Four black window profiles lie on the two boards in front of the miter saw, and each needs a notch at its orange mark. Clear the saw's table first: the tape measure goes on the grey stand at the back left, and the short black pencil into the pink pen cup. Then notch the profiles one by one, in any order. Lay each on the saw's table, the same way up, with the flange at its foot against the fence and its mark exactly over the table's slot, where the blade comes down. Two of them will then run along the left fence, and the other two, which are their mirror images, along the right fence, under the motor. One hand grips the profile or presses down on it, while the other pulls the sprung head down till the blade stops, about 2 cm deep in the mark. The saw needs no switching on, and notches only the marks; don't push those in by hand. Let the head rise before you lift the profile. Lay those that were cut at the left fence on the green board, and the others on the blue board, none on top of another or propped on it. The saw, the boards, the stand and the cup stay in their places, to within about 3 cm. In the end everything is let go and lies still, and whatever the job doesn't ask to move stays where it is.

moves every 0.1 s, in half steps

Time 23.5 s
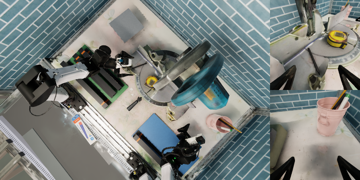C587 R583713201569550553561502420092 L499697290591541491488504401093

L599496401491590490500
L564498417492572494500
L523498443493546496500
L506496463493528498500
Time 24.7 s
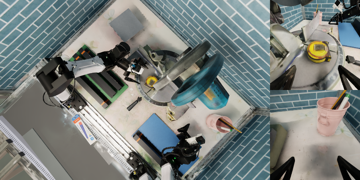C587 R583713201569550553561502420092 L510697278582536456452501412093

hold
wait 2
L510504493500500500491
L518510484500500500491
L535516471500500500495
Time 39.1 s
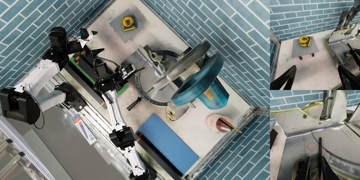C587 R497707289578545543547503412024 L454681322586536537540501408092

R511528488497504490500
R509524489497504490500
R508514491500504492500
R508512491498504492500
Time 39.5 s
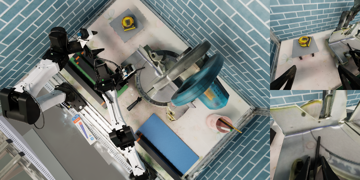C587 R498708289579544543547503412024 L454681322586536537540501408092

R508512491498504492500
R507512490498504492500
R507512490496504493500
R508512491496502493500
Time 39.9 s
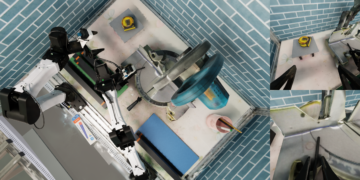C587 R498708288580542542545503411024 L454681322586536537540501408092

R506512492495502495500
R502512493
R501512496
R499512498
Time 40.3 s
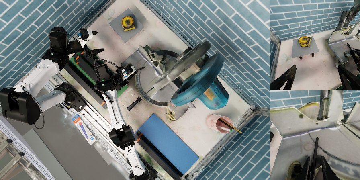C587 R499708288582540542545502410024 L454681322586536537540501408092

R498510499
R498510499
R498510499
R498510499
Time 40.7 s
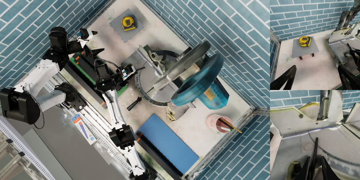C587 R499708288582540541544501410024 L454681322586536537540501408092

R498510499
R498510501
R498510501
R498510501
R500508500
R500508500
R500508500
R500508500
R498508501
R498508499
R498508501
R500508500
R500506500
R498506499
R498506499498498501492
R498508501498498501492
R500508500499498502488
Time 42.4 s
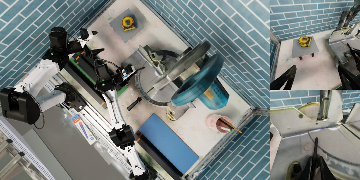C587 R499708288582540541544501410016 L454681322586536537540501408092

R498508501499498502492
R500508500499498502486
R498508501497498503490
R499508498497498503494
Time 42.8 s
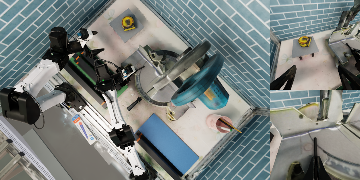C587 R499708288582539542544502410007 L454681322586536537540501408092

R498508499496498501494
R498508499497498503494
R498508499
R498508499
R498508499
R498508499
R498508499
R498508499
R499508498
R499508498
R498508499
R498508499
R498508499
R498508499
R497492497
R498478494
R496460487
R496442478
R495434462
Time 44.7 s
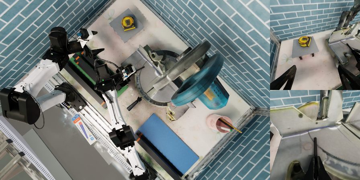C587 R499708287581542541545501411007 L454681322586536537540501408092

R494428450
R493430460
R493432481510500497494
R495432497513500496494
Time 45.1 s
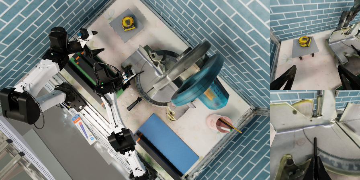C587 R498708281580545539546496411007 L454681322586536537540501408092

R498432499515502496494
R498434499515502496494
R498432499515502496494
R498436501513500496494
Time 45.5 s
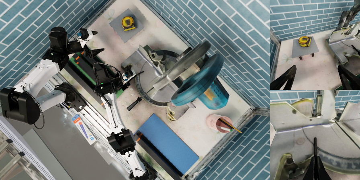C587 R498707280580546539546496411007 L454681322586536537540501408092

R501438504515502494494
R504444507515502494494
R507456509512502492494
R508470506510502493494
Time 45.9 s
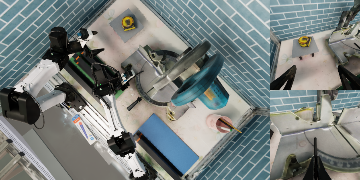C587 R497702280580544541546499411007 L454681322586536537540501408092

R505480505507502494494
R504488505505502496494
R503496503
hold
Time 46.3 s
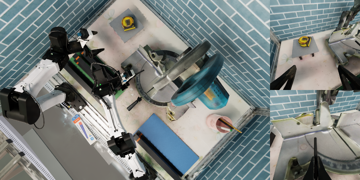C587 R498699281581541541545500411007 L454681322586536537540501408092

R501504502
R501506502
R501506502
R501506502
R501506502
R500506500
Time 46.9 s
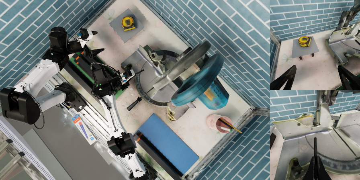C587 R498699281581541542545501411007 L454681322586536537540501408092

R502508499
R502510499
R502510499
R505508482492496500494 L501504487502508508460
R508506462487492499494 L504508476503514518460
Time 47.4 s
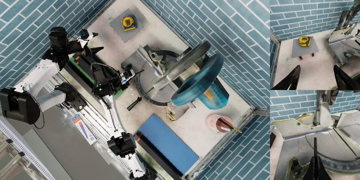C587 R498700280581541541546499411007 L454681322585537536539501408063

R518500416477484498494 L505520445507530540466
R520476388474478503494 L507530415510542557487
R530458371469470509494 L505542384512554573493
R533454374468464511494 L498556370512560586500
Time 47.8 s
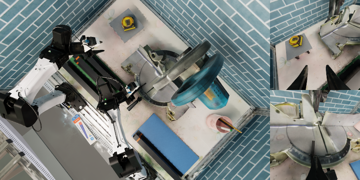C587 R505699259579547540553481418000 L459681312581554523517517403040

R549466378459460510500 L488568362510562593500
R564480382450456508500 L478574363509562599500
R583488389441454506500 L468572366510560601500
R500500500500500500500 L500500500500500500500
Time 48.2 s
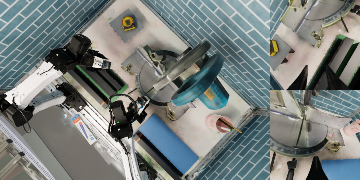C587 R517692238572557541565467432000 L463687292559581506476524406040

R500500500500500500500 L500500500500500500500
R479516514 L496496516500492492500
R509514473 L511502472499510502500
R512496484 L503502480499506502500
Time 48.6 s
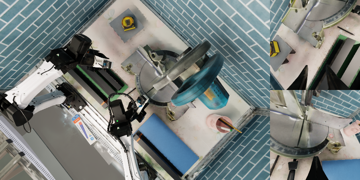C587 R515693240572556541565466432000 L463686294561579508479525406040

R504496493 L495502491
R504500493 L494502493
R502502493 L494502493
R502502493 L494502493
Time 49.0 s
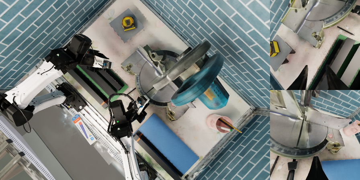C587 R516693240572556541565467432000 L463686293561579508479525406040

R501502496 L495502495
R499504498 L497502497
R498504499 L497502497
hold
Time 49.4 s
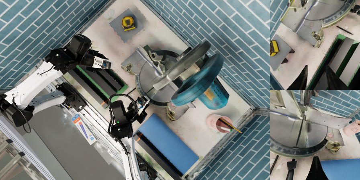C587 R516693239572556541565467432000 L463686293560580507479525405040

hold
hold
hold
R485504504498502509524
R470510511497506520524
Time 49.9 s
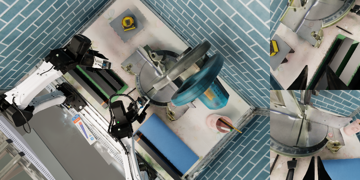C587 R515693239571558540566468432015 L463686293560580507479525405040

R430522526492514544516
R397536540487522564500
R370562539481526580500
R359582523475528586500
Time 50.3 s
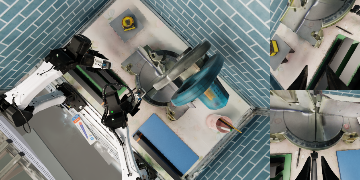C587 R501694249553577535566488426023 L463686293560580507479525405040

R383600506473524574500
R406608500475520559500
R434616496480514539500
R453616503485510527500
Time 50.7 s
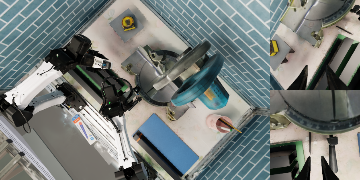C587 R489708250532592523561499421023 L463686293560580507479525405040

R467602507490506517500
R477592507493504512500
R485564506496504507500
R489542505497504505500
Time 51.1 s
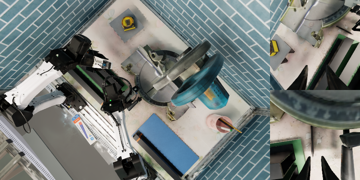C587 R486717251526594521560501420023 L463686293560580507479525405040

R492530502
R496528499
R497528497
R496528495494502500500
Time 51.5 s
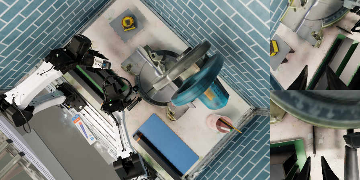C587 R485718252525594522560502420023 L463686293560580507479525405040

R498526494
R499516496
R500506500
hold
